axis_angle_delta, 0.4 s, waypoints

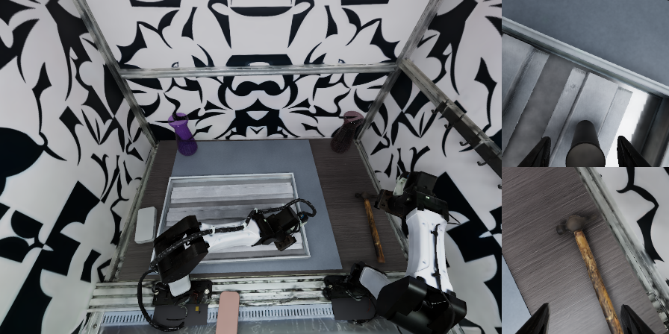R 234 -435 185, 44 -24 -87, -49 -87 0, 59. L 176 -77 63, 21 -45 -87, -91 -42 -1, 56. Camera -101 72 880, 60 -2 -80, -3 -100 0

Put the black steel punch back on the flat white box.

right position: 0.0 0.0 0.0; gripper: 6.0
left position: 0.0 0.0 0.0; rotation: -0.29 -0.87 0.40 0.1; gripper: 1.6
